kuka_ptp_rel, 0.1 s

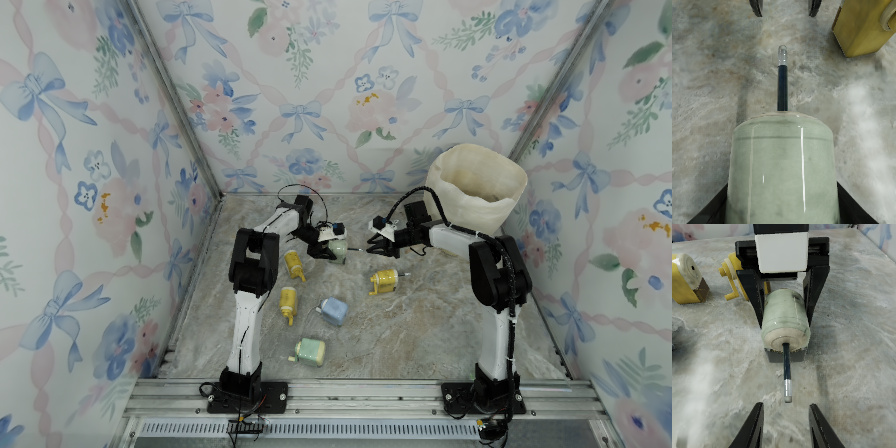R joints 17 121 84 -19 -53 -50, 425 -37 92, 9 86 -51, 99 -11 -1, 31. L joints -12 133 105 -52 44 78, 437 86 49, -6 -70 -71, -100 9 0, 55. Camera -123 75 882, 63 0 -78, 0 -100 0

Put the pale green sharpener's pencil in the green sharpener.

R: PTP_REL {A1 0.01, A2 -0.08, A3 -0.15, A4 0.11, A5 0.03, A6 0.02}
R: GRIP(30.4)
L: PTP_REL {A1 0.01, A2 0.05, A3 0.09, A4 -0.04, A5 0.00, A6 0.01}
L: GRIP(41.4)
